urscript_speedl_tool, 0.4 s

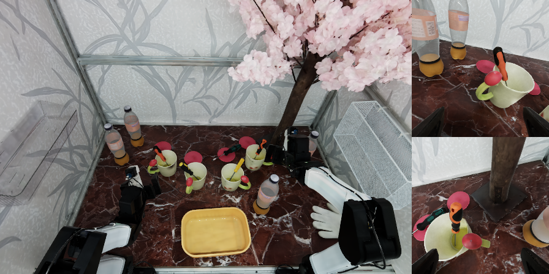R 323 726 577, 0 62 79, 98 14 -11, 94. L -228 770 474, -3 25 97, 98 -18 8, 93. Camera 886, 2 74 67, 100 -2 0

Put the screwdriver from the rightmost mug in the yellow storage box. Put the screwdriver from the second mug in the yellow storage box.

speedl(in_tool([0.050, -0.100, 0.030, -0.57, -0.12, 0.30]), a=5) # right
rq_move(77) # right
speedl(in_tool([-0.009, 0.116, -0.001, -0.43, -0.23, -0.27]), a=5) # left
rq_move(87) # left
